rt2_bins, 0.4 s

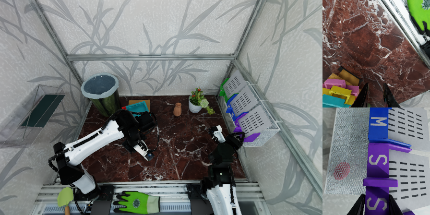R 189 -443 303, 56 -82 5, 1 7 100, 32. L 168 64 225, 1 0 -100, -75 67 0, 21. Camera -116 -58 893, 64 -1 -77, -1 -100 0

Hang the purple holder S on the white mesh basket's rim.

0 127 127 128 128 128 126 195 128 128 128 128 128 128 192
